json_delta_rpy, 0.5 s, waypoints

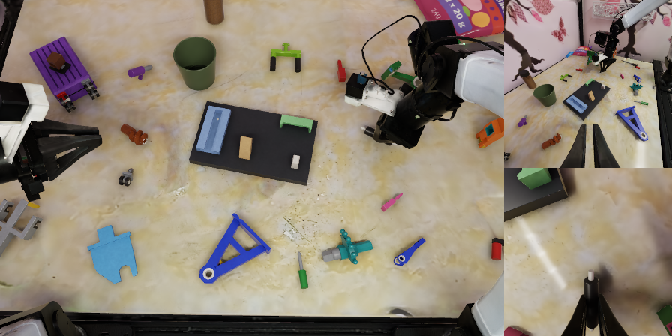R 374 -222 27, 9 26 -96, 88 -48 -4, 15. L 251 231 236, 44 -85 -30, -89 -46 0, 9. Camera -2 12 712, 41 1 -91, 1 -100 -1

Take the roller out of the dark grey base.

{"right": {"position": {"x": 7.6, "y": -4.2, "z": -4.3}, "rotation": {"roll": -0.4, "pitch": -3.4, "yaw": -1.2}, "grip": 0.00}, "left": {"position": {"x": -0.1, "y": -0.1, "z": 0.0}, "grip": 0.09}}
